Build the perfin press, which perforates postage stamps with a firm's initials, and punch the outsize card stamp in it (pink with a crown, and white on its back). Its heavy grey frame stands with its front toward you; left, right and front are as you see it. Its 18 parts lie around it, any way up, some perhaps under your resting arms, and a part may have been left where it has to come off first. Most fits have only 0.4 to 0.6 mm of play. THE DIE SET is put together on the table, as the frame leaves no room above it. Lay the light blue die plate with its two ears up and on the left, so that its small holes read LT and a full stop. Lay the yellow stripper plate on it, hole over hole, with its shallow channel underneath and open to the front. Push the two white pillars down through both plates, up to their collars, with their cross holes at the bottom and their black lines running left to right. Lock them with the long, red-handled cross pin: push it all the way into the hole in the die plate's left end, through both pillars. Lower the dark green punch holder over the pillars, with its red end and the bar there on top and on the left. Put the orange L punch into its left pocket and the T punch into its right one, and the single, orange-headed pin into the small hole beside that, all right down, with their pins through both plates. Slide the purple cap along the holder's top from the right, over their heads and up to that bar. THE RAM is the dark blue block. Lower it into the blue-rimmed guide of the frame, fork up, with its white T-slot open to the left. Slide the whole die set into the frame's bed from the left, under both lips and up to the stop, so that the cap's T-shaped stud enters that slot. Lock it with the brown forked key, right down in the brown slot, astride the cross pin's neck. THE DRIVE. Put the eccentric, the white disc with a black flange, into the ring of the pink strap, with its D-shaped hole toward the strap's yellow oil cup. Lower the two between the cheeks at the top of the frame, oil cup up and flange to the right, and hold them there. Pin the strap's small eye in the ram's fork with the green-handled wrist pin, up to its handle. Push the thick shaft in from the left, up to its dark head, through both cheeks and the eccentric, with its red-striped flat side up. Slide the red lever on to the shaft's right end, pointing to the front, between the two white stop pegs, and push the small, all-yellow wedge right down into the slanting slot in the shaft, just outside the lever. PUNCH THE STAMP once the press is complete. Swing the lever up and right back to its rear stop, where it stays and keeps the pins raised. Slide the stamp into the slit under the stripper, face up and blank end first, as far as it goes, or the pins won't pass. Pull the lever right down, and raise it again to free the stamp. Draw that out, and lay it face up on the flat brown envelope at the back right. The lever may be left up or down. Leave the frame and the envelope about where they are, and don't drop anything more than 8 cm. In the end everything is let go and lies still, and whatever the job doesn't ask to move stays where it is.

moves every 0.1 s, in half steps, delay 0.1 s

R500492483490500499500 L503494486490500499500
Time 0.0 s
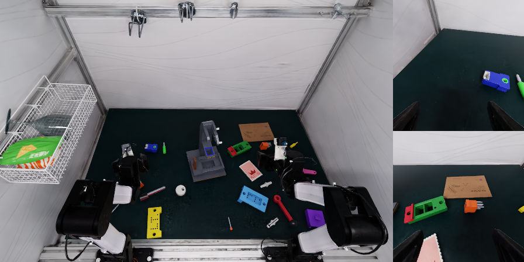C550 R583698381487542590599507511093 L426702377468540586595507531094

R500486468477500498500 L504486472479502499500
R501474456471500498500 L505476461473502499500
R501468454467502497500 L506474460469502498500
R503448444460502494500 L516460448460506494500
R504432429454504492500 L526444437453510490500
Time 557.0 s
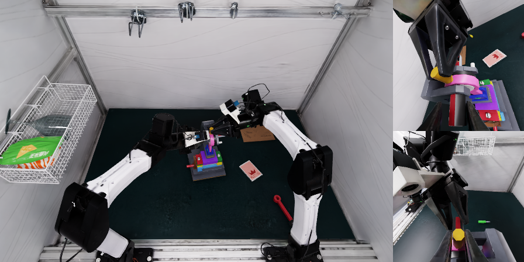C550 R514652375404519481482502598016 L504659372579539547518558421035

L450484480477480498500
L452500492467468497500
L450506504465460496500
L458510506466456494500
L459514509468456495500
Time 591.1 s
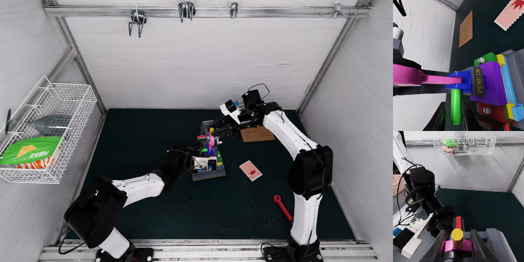C550 R514652375404519481481502598032 L507683373557535574508587452025

L461492453
R523496500 L457486447490500503500
R547494499496500499500 L455492440483502507500
R556492498494500500500 L451502434480502510500
R568492494492504497500 L456484438477504507506
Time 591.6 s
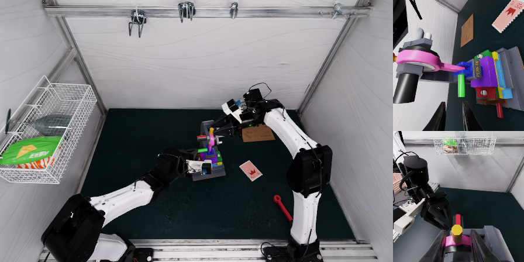C550 R518650377404521482482500598032 L501674363558534574509587452025

R567492485492508493500 L460480444469504504506
R565488483493510491500 L463476449465504505500
R556490479494512487500 L477450469464502500500
R550490473495512483500 L489442483461502497500
R539488467497510484500 L494458492460502499500
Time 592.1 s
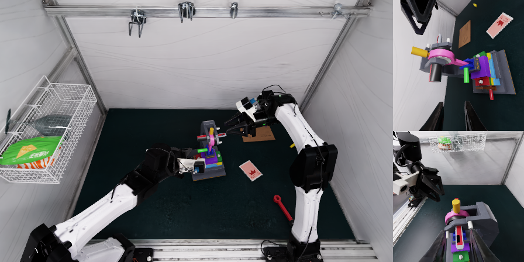C550 R529651378404523487488505599032 L496663357559541569510582443031

R540488463498512482500 L503474510456500497507
R544494465495516479500 L510488520452500498507
R537498473493514483500 L509498518460500501500
R550504467493520478506 L511516523460500499500
R561512460492524474506 L514534526459500496500
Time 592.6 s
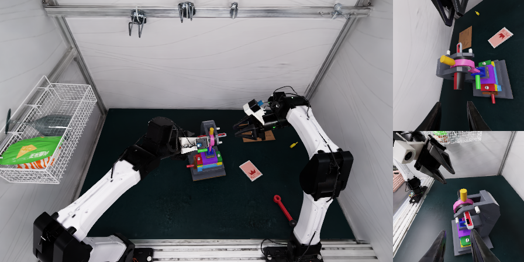C550 R537650373405532494496508600033 L499652364560550562514570430037

R556514460492524474500 L514538526463500496500
R559514459495526473500 L507530511473502497500
R560524455493528470500 L499514491484502498500
R552528461490526473500 L498500489490502499500
R556532462492530474506 L497498490494502498500
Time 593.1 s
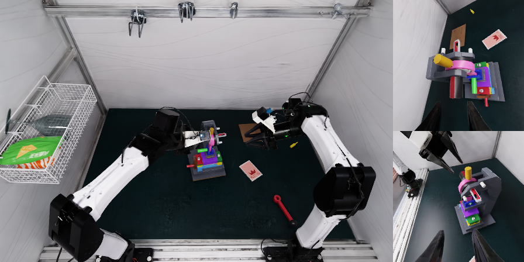C550 R549654364412547506514514598037 L501656368561558554516558420037

R556538460491532471506 L496500492494502500500
R549538464491528476500 L496502492494502500500
R552538465492530474500 L496500494
R555546464492532474500 L497500497
R548544466493528477500
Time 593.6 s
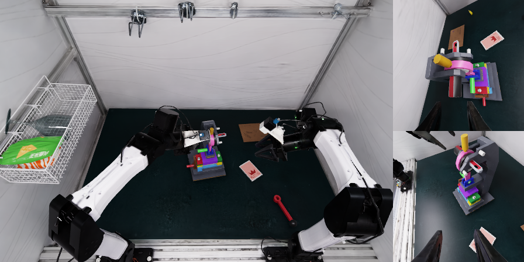C550 R558661356421559516532517593042 L501656367561559552516556418037

R550546465493532477506
R552550465494534475506
R547548470493532478500
R548550470493534477500
R552554472495536477500
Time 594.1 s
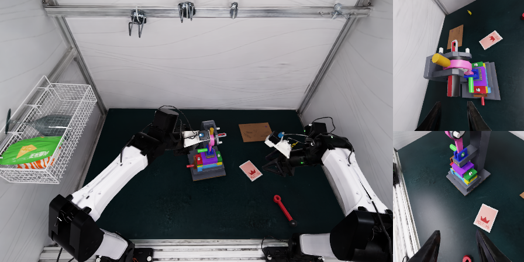C550 R566670349432569525549517585048 L501656367561560552515555418037

R547550474495532479500
R550552473495534477505
R552558474495538477505
R547554474496534480500
R549556475496536480500
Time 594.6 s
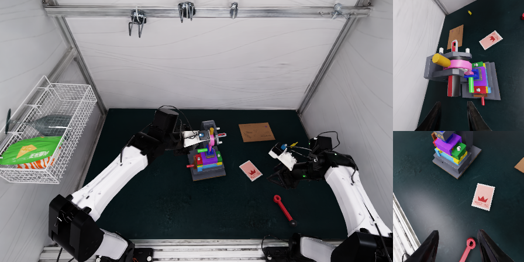C550 R573681341447578532566515573052 L501656367561560552515555418037

R552558478499538478500
R547554480498534480500
R548558479498536480500
R552560480499538478500
R545554482500534483500
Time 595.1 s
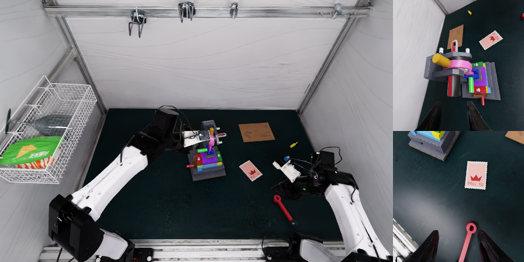C550 R580691335461584537579510560052 L501656367561560552515555418037

R544552484500534483500
R542550489502534484500
R541552487502534484500
R534538493503526486500
R530530504504522489500
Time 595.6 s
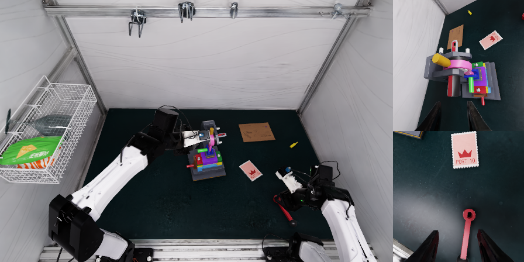C550 R585701330474588539589506546052 L501656367561560552515555418037

R525530509504518489500
R521532507503516491500
R518530508503514491500
R516524510505512491500
R514524509505512493500
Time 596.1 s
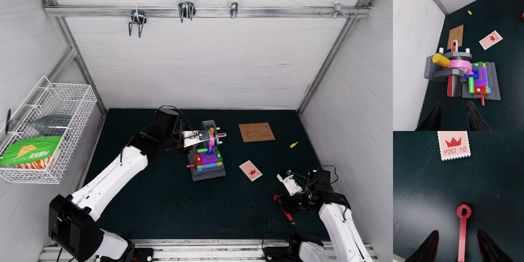C550 R588705330479589540591503540052 L501656367561560552515555418037

R512524508505512493500
R512524508505512493500
R510518508505508493500
R512512508504508495500
R510506508506506496500
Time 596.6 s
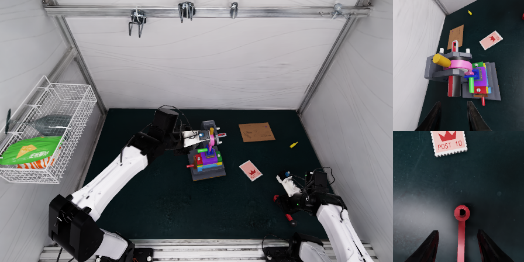C550 R588709330482590540593502537052 L501656367561559552516555418037

R509506505506506496500
R509504505506506496500
R509506505506506496500
R507504505503504497500
R505502504
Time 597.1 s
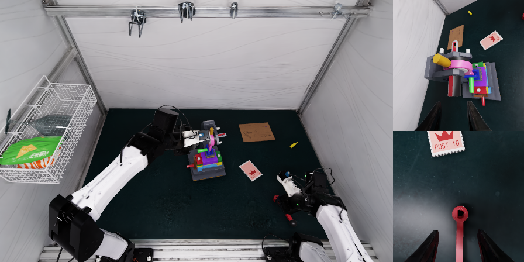C550 R589709331483590541593501536052 L501656367561559552516555418037

R503500503
hold
hold
hold
hold
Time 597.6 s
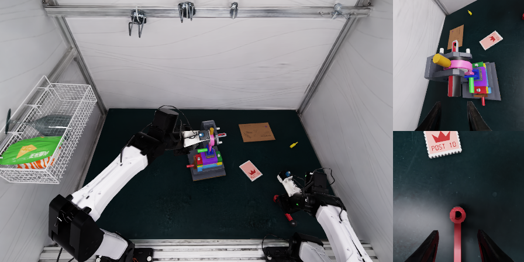C550 R590709331484589542594500535052 L501656367561559552516555418037

R497512509503502499500
R496524518
R496524518
R498520523
R499516521
R495516520
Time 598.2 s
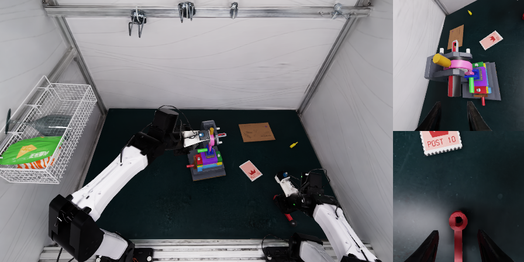C550 R589714333485590542594500534052 L501656367561559552516555418037

R497510516
R497510514
R498512512
R497516509
R495518509500498500500
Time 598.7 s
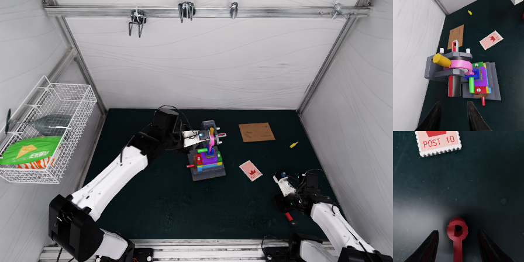C550 R588717334485589543594499534052 L501656367561559552516555418037

R497512509
R499504510
R499500508
R499500504
hold
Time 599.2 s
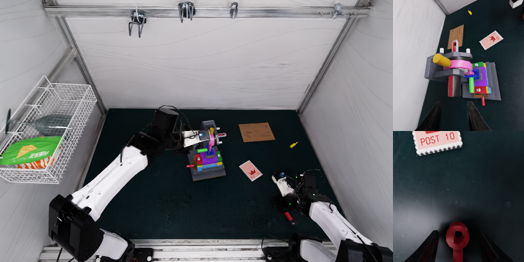C550 R588719335485589543594499534052 L501656367561559552516555418037

hold
hold
hold
hold
hold
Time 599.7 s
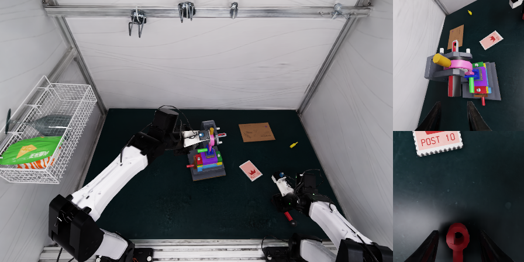C550 R588719336485589543594499535052 L501656367561559552516555418037

R497500501
R496502505499500502500
R496502505
R499500504
R499496504
R499496504
R499496504
R499496504
R501496503
R501496503
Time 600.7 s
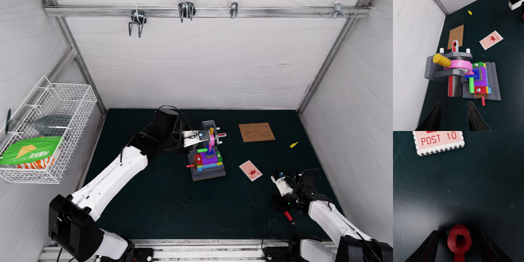C550 R587719336485589542594500535052 L501656367561559552516555418037

R499498502
R499496502
R499496502
R499498502
R499498502
R499498502500500500462
R499498502502500501462
R499498502502500501479
R499500502500500500487
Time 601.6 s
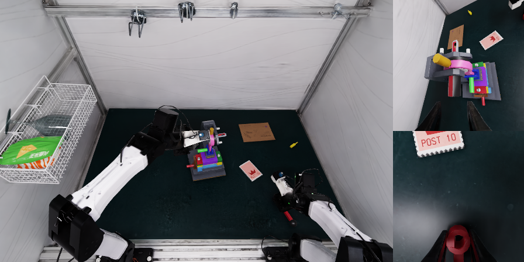C550 R587719336485589543594499535028 L501656367561559552516555418037

R500500500500500500487
R500500500500500500487
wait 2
R500478500
R500456500
R499458502
R500470500
R499496491493500502490
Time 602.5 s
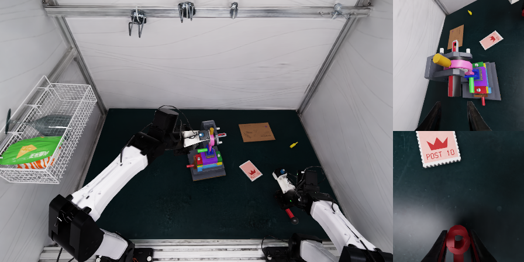C550 R588713338485588546594498535028 L501656367561559552516555418037

R498502489493500502490
R498500493
R499498496
hold
hold
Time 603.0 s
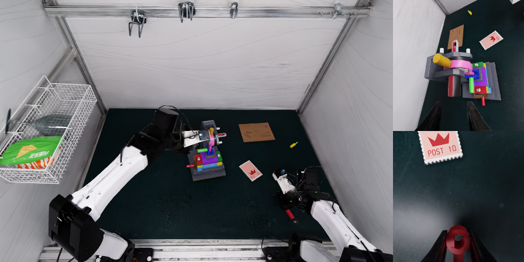C550 R587714336485589543594500535028 L501656367561559552516555418037

R499496502
hold
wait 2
R493490508501506509490
R487480514502512518490
R481474519502516524490
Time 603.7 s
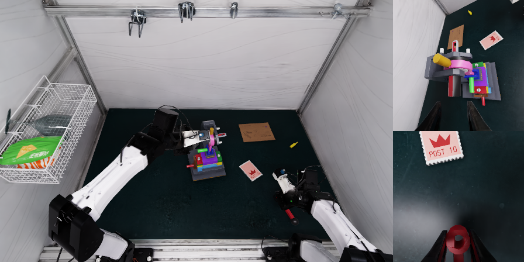C550 R587713337483588544594502533028 L501656367561559552516555418037

R476474519503520529490
R471466528504522537490
R468458542508524543490
R464446555511522548490
R466442562514522550490
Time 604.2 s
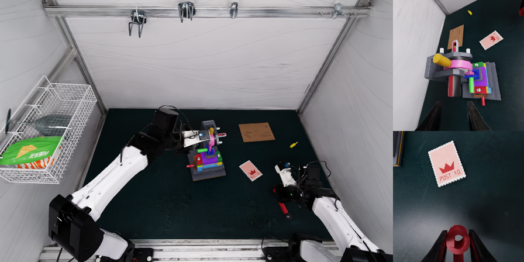C550 R582706342470582549595521522028 L501656367561559552516555418037

R465438564514522551490
R464434566515520554490
R462430565512516555490
R460426565512514555490
R461424563512510557490
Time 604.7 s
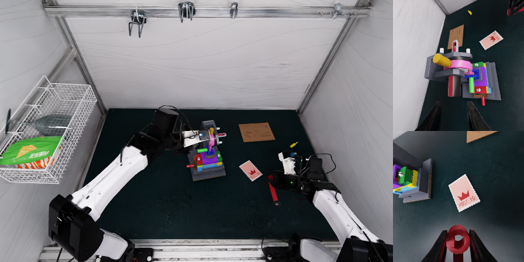C550 R575695353454567557586549512028 L501656367561559552516555418037

R459422562512508557490
R459420558509504558490
R459416556507502558490
R458414553506498557490
R457414551506494557490
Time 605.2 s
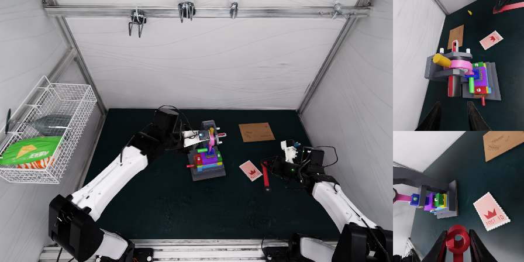C550 R569683363437548562565575508028 L501656367561559552516555418037

R453416545502488556490
R450416540500486555490
R450416535499482552490
R448420533497480552490
R445426530494478549490
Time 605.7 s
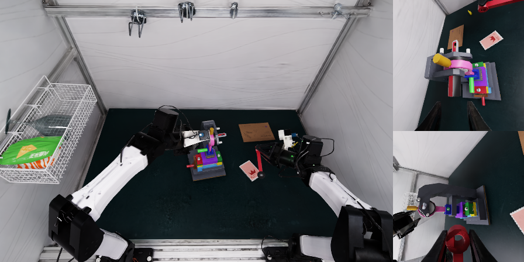C550 R561671370421527555536593507028 L501656367561559552516555418037

R441432528490476545490
R433440528488474540490
R431450527487474536490
R448464520493480525490
R455476514495486520490
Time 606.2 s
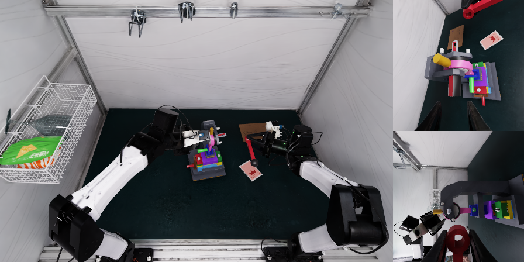C550 R550664375410513542514599499028 L501656367561559552516555418037

R462480512499490515490
R459484513500492511490
R464488513501494509490
R472490514502496507490
R478492514502498505490
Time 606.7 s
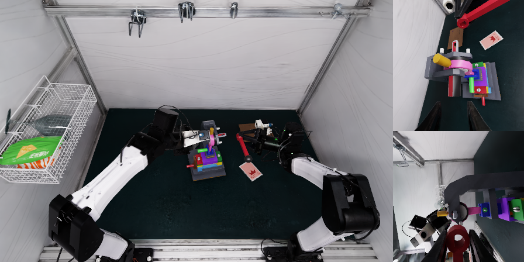C550 R542663377406508534506600493028 L501656367561559552516555418037

R480494514
R481496512505500504490
R480496514505500504490
R482498515
R488496515506502502490
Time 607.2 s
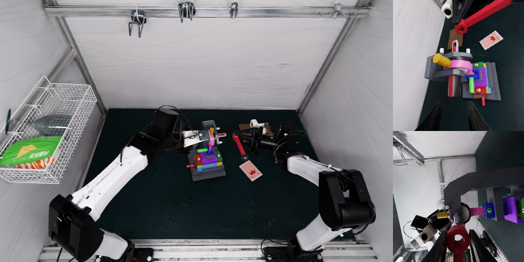C550 R538663377405506531503600491028 L501656367561559552516555418037

R493494513506504502490
R498494512506504502490
R498496512506504500490
R498498512508504501490
R499498510508504501490
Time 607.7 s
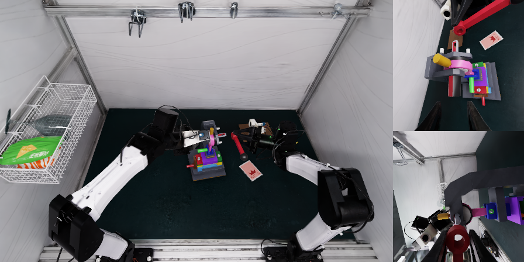C550 R537662378405505530503600491028 L501656367561559552516555418037

R499500508506504500490
R500500506
hold
hold
hold
